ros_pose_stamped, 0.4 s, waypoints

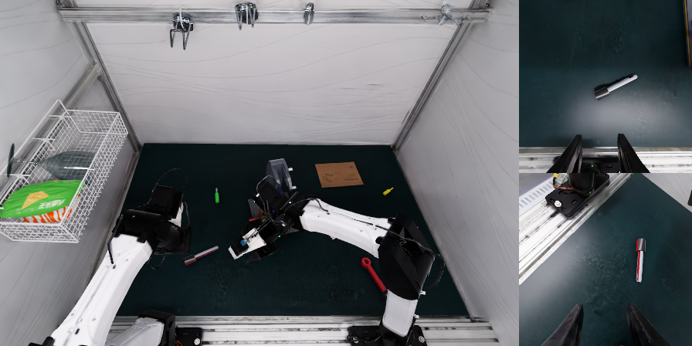R 202 89 133, -24 62 -74, 80 56 21, 44. L 214 272 169, 31 0 -95, -1 -100 0, 38. Camera -121 56 877, 64 -1 -77, -1 -100 1
right_pose: {position: {x: 0.2019, y: 0.0886, z: 0.1327}, orientation: {x: -0.396, y: -0.845, z: -0.248, w: 0.259}}
right_gripper: {position: 0.0439}
left_pose: {position: {x: 0.2136, y: 0.2717, z: 0.1691}, orientation: {x: 0.988, y: -0.004, z: 0.155, w: 0.001}}
left_gripper: {position: 0.0384}

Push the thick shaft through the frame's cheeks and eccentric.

right_pose: {position: {x: 0.2258, y: 0.1312, z: 0.1039}, orientation: {x: -0.379, y: -0.836, z: -0.276, w: 0.286}}
right_gripper: {position: 0.0431}
left_pose: {position: {x: 0.2141, y: 0.2719, z: 0.1811}, orientation: {x: 0.985, y: 0.003, z: 0.173, w: 0.003}}
left_gripper: {position: 0.0388}
